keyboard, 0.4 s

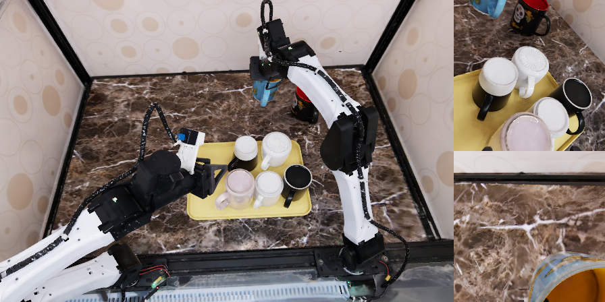R 92 650 674, -21 77 61, 98 15 14, 10. L -39 600 310, 65 45 61, 76 -39 -52, 49. Camera 837, -1 86 51, 100 2 0

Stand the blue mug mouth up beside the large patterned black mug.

R> d19 f38 w1 k1 q1 l2 x10 L> d1 f1 s22 i1 e15 j17
